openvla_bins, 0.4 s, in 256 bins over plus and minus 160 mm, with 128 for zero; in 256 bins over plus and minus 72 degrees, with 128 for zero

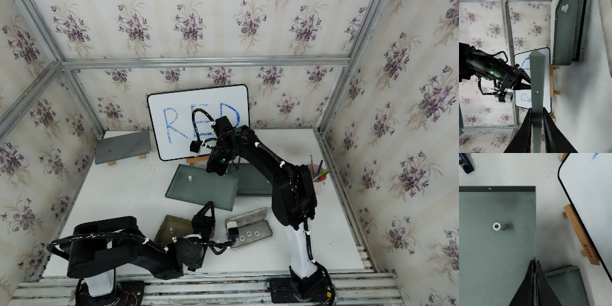R -77 61 879, -52 47 71, 21 -74 64, 2. L -65 180 789, 23 -73 64, -2 66 75, 12. Camera 863, 0 -65 -76

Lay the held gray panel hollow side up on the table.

128 129 130 128 129 127 0 128 128 127 128 129 128 94
